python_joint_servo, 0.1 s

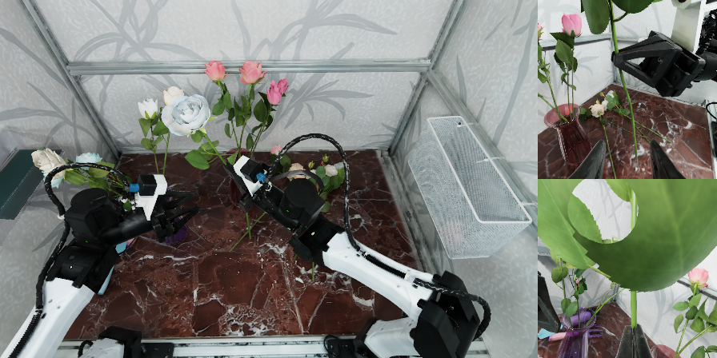R joints 46 78 61 29 -6 -14, 308 32 402, 61 77 19, 73 -64 25, 2. L joints -11 51 50 -7 49 6, 252 120 351, 47 -87 -10, -88 -48 1, 41. Camera -114 -51 882, 63 -1 -78, -2 -100 0
right.servo_j([0.800, 1.364, 1.056, 0.510, -0.109, -0.248])
right.gripper.move(0.002)
left.servo_j([-0.198, 0.895, 0.879, -0.126, 0.856, 0.097])
left.gripper.move(0.041)

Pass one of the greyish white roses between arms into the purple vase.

right.servo_j([0.803, 1.319, 1.068, 0.536, -0.118, -0.254])
right.gripper.move(0.000)
left.servo_j([-0.198, 0.895, 0.879, -0.124, 0.856, 0.095])
left.gripper.move(0.042)
